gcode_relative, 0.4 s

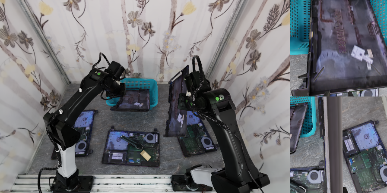R 265 -251 361, 58 -1 -81, -13 -99 -7, 6. L 399 69 263, 38 -20 -90, -4 -98 20, 22. Camera -131 -60 885, 64 -1 -77, 0 -100 1

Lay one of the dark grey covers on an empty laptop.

T1 G91 G1 X0.9 Y-11.4 Z-30.7 A-15.0 B3.8 C0.3 S0.0
T2 G91 G1 X-0.4 Y-2.5 Z1.7 A-0.4 B-0.1 C0.0 S21.6
